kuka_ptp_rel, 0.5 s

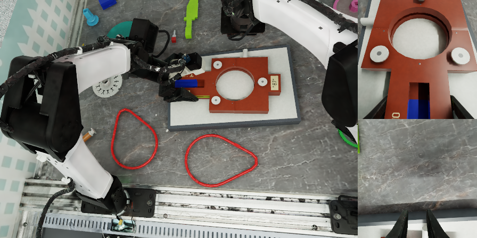R joints 36 138 124 -57 10 35, 461 -9 82, 37 4 -93, -1 -100 -5, 25. L joints -13 108 60 -31 45 74, 317 116 47, -1 -71 -71, -100 1 0, 72. Camera -1 3 712, 31 21 -93, 7 -98 -20

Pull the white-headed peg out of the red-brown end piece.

R: PTP_REL {A1 0.04, A2 0.00, A3 -0.14, A4 -0.10, A5 0.25, A6 0.14}
R: GRIP(25.7)
L: PTP_REL {A1 -0.10, A2 -0.04, A3 -0.12, A4 0.19, A5 -0.03, A6 -0.16}
L: GRIP(30.9)
